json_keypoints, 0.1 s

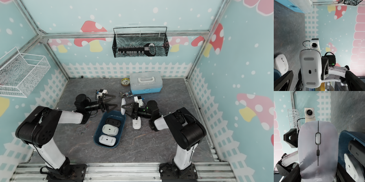R 312 -3 159, 23 97 -6, -5 -5 -100, 56. L 356 63 180, 24 -97 -1, 1 -1 100, 92. Camera -53 -78 797, 63 0 -78, 0 -100 0
{"right": {"points": [284.4, -119.6, 166.0, 314.4, -1.3, 196.6, 310.6, -4.9, 121.2]}, "left": {"points": [326.3, 179.5, 181.7, 356.1, 62.7, 236.3, 355.0, 63.6, 124.6]}}

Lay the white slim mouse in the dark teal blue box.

{"right": {"points": [286.2, -109.8, 174.1, 315.7, 6.8, 189.5, 315.1, 6.4, 154.9]}, "left": {"points": [323.6, 160.3, 172.8, 357.3, 44.7, 228.1, 354.5, 44.9, 115.4]}}
